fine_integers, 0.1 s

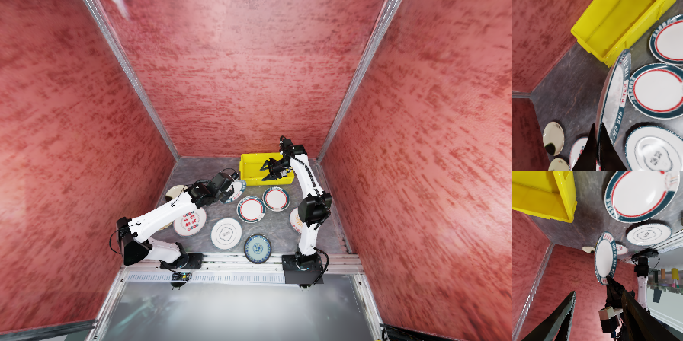R 364 -103 282, 1 73 -68, -96 -18 -20, 53. L 300 92 245, 67 -8 -73, -54 -73 -41, 5. Camera -129 -65 924, 63 0 -78, 1 -100 1
36355,-10282,28211,-19134,14606,6294,5319,29952,9235,24545,-25536,10448,-10426,515

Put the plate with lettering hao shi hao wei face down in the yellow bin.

35927,-9411,27769,-18417,15140,7856,5238,29666,5904,27594,-25819,10894,-12399,0
